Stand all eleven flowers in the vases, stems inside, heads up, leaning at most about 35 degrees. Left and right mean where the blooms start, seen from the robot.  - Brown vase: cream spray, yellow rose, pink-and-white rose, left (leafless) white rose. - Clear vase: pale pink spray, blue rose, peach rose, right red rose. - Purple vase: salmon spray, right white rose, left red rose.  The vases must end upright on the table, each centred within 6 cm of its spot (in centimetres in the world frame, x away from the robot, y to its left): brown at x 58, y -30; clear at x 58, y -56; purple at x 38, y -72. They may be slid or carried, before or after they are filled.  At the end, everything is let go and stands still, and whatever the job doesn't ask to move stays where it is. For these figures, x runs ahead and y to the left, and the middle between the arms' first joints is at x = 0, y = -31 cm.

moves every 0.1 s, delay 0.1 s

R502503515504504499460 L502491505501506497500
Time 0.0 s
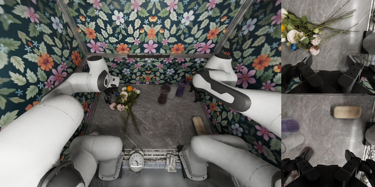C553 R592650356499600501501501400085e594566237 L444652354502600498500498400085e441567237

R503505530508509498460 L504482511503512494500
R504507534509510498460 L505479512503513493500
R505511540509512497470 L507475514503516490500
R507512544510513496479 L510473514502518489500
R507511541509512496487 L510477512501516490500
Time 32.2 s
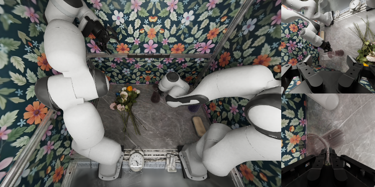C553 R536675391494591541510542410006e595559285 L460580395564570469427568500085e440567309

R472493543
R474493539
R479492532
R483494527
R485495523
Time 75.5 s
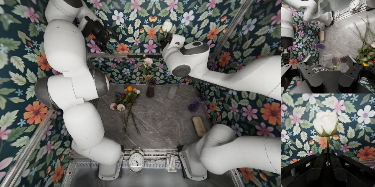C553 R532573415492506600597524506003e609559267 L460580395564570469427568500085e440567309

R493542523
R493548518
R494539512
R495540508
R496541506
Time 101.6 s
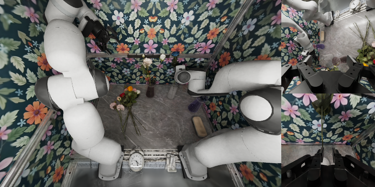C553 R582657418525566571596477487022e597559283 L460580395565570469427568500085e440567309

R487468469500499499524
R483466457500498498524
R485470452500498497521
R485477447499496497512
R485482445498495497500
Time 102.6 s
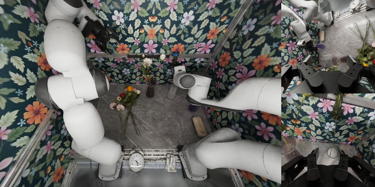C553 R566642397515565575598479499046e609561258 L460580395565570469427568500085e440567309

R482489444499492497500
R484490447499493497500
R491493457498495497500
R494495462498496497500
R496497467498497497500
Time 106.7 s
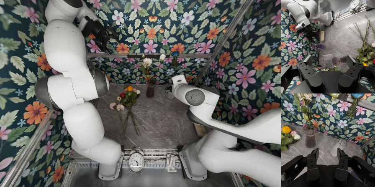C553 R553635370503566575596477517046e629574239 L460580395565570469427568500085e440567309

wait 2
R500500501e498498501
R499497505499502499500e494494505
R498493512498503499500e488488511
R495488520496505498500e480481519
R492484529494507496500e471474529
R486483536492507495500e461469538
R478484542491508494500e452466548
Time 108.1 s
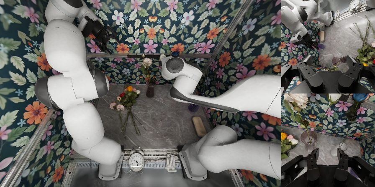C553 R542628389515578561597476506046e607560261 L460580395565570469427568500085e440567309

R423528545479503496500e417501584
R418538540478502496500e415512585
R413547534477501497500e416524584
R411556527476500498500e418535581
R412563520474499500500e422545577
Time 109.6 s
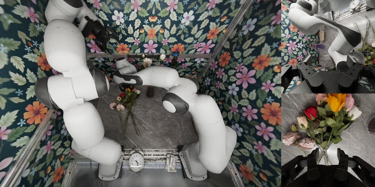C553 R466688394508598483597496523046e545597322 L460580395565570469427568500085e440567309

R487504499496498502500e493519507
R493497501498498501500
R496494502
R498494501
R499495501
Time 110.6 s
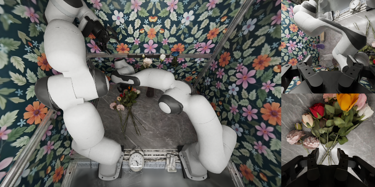C553 R462690393506598479597499525046e543604325 L460580395565570469427568500085e440567309

hold
hold
hold
R501514497498500500480
R501529494497500500480
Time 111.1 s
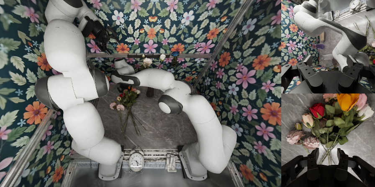C553 R462691393506598479597499526045e542605325 L460580395565570469427568500085e440567309

R501534494497500499483
R501542494497500499492
R499544495497500500500
R497538497
R496535499499500502500
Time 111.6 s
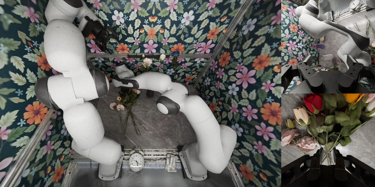C553 R463703389509596473596498526026e541610327 L460580395565570469427568500085e440567309

R495530500
R495526501
R495518502
R496515502
R497513501
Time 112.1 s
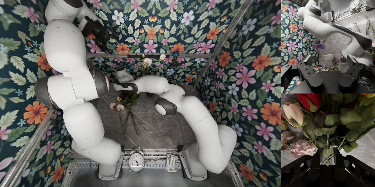C553 R463713388510595471596498527026e540614328 L460580395565570469427568500085e440567309

R497512501
R498512500
R499513500
R500513499
R500513498
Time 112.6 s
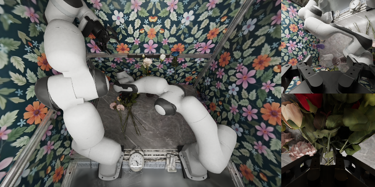C553 R462717387509595471596499527026e539616328 L460580395565570469427568500085e440567309

R500511498
R500508499
R500506500
R499504501
R499503501
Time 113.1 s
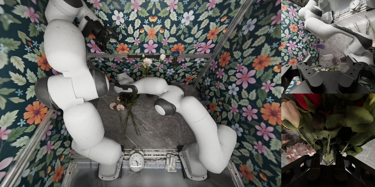C553 R463719387509595471596499526026e539616328 L460580395565570469427568500085e440567309

R500502500
hold
R502498498
R502496498
R502495499
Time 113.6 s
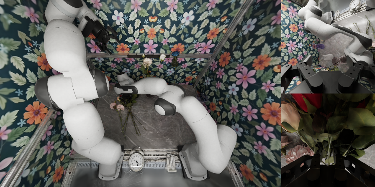C553 R462721387508596473597500526026e539616328 L460580395565570469427568500085e440567309

R501495499
R501497500
hold
hold
R500502500
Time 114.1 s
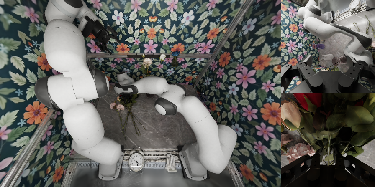C553 R462719387508596473596500526026e540614328 L460580395565570469427568500085e440567309

hold
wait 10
R499501501499500500474
R499502501499500500474
R499502501499500499478
R500502501499500499487
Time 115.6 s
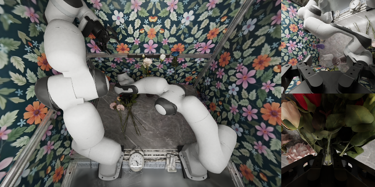C553 R462720387507596473597500526010e540614328 L460580395565570469427568500085e440567309

R500502500499500499493
R501501499499500499494
R501501499499500499494
R501501499
R492495496502497500494
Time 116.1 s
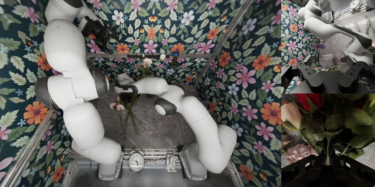C553 R462720387508596472597500526006e539616328 L460580395565570469427568500085e440567309

R482489493504493500494
R477479492507491501494
R476469492510491501494
R489458492513494501494
R504448492515497501494
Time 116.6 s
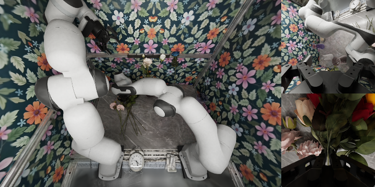C553 R455716384507597476595501532006e538614326 L460580395565570469427568500085e440567309

R528443488517502499494
R551441482518507497494
R551456482514507497494
R561457476514508497494
R568457472515510497494
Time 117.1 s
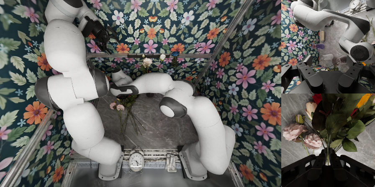C553 R459700382507599489595497530006e542596317 L460580395565570469427568500085e440567309

R557467477513508497494
R561462472514509497494
R565457471515510498494
R571452468517512498494
R558461473513509500494
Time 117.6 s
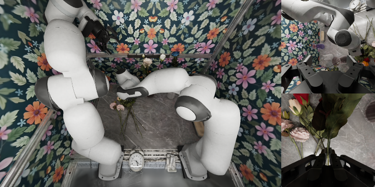C553 R475688375512599501597488519006e553578306 L460580395564570469427568500085e440567309

R560459471514509501494
R563458470515510501494
R570455468516511500494
R555466472513508501494
R557464470513508501494
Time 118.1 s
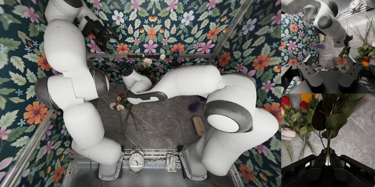C553 R493674368517598513598482506006e569564292 L460580395564570469427568500085e440567309

R561462469513509501494
R569458466515511500494
R557467471511509500494
R559464468512509500494
R562463467513509500494
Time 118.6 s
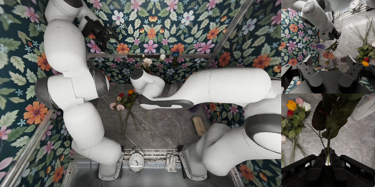C553 R510661361521595524598481493006e588559278 L460580395564570469427568500085e440567309

R568459465515511499494
R573456463516511500494
R558468471513508501494
R560468473514508501494
R564468481515510500494
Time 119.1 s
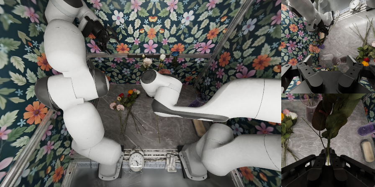C553 R528645352527590533596480479006e607560263 L460580395564570469427568500085e440567309

R571465486517512499494
R575461496518513499494
R577460503519513499494
R578460508520513498494
R577462510520514498494
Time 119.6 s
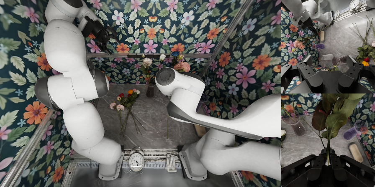C553 R550629351536583543590481462006e620566249 L460580395564570469427568500085e440567309

R576463510520514498494
R574464510520514498494
R554478505515509499494
R534492499510505500494
R518504496506502500494
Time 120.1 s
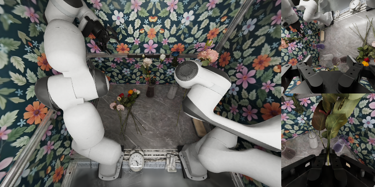C553 R573613356546572552582487445006e625573236 L460580395564570469427568500085e440567309

R510509495504500499494
R508509496503500499494
R508508496503500500494
R506507496503500500494
R504505497
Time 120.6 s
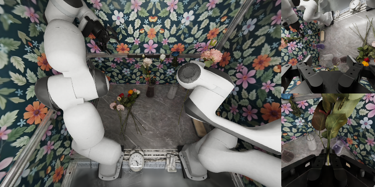C553 R576614356548571552581487443006e626575234 L460580395564570469427568500085e440567309

R501503498
R498501500
R496500501
R496500503
R497500503
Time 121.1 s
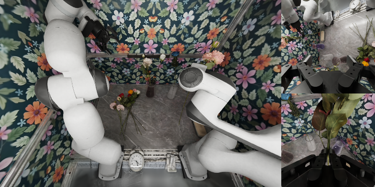C553 R577615354547570554581489443006e628577232 L460580395564570469427568500085e440567309

R498501503
R499501502
R499501502
R499501502
R499501502
hold
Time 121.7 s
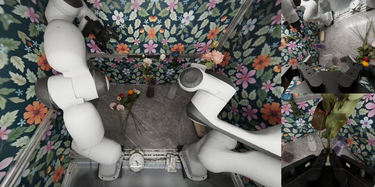C553 R576615355547570555582489443006e628577232 L460580395564570469427568500085e440567309

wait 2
R501498501
R501497501
R500497501
R500497500
hold
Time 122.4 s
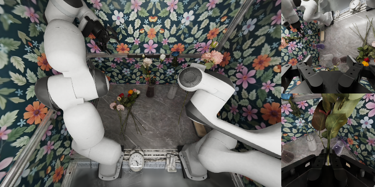C553 R576615355547570554582489443006e628577232 L460580395564570469427568500085e440567309

hold
hold
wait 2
R519488504504504499494
R538475509508508498494
R555463512512511498494
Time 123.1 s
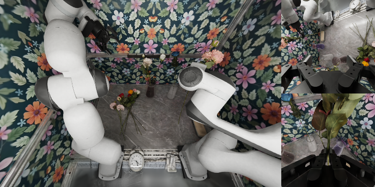C553 R578613356548568555581490442006e628577232 L460580395564570469427568500085e440567309

R564457512514513498494
R567455510514514498494
R565456509515514498494
R564457509515513498494
R562458510515513498494
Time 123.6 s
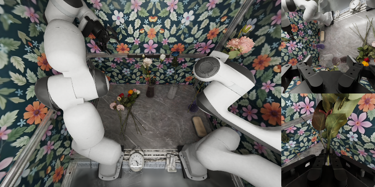C553 R601597362560557556570497429006e625580226 L460580395564570469427568500085e440567309

R561459511515513499494
R560459512515513499494
R554468514514511499494
R549476515512509499494
R532488512508506499494
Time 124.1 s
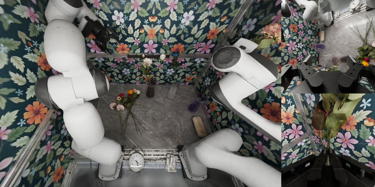C553 R624582366570545555558509419005e621581222 L460580395564570469427568500085e440567309

R524503514504504499494
R519513516503502500494
R516526515
R514537512
R508546506
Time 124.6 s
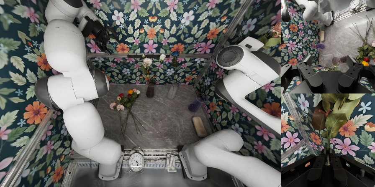C553 R634584372573542554554512417005e619579224 L460580395564570469427568500085e440567309

R503551501
R500541498
R499541497
R499543496
R500537496
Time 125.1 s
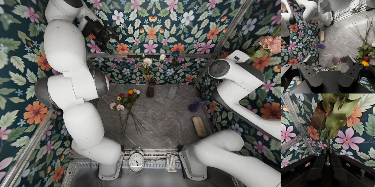C553 R635599373574542553554512416005e619579224 L460580395564570469427568500085e440567309

R500542496
R500544496
R500543496501499501494
R502547498500499502494
R504549500499500503494
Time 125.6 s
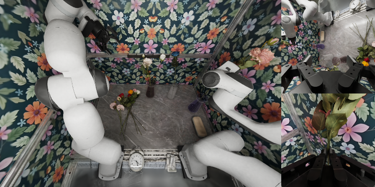C553 R635613373573542554554512417005e618578224 L460580395564570469427568500085e440567309

R505545501499500504494
R506546503498500505494
R508547505498500505494
R507539504498500504494
R507537504498500505494
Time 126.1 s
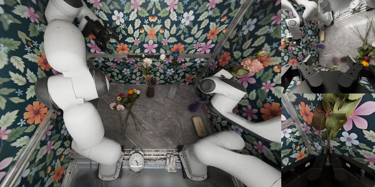C553 R638629374571547552554512416005e617575227 L460580395564570469427568500085e440567309

R506535505498500505494
R505525503499500504516
R503517502499500503516
R501508501500500502515
R501503501501500501507
